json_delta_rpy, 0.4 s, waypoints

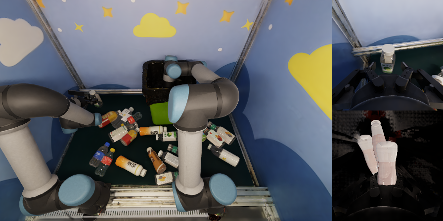R 555 -75 147, -36 9 -93, -72 -66 21, 48. L 609 479 116, 80 -15 -58, -18 -98 0, 80. Camera -130 -64 880, 64 -1 -77, 0 -100 1

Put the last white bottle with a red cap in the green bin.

{"right": {"position": {"x": 1.1, "y": -0.8, "z": 8.5}, "rotation": {"roll": 0.0, "pitch": 0.0, "yaw": -0.2}, "grip": 0.82}, "left": {"position": {"x": -0.1, "y": -0.1, "z": -0.1}, "rotation": {"roll": 0.1, "pitch": 0.0, "yaw": 0.0}}}
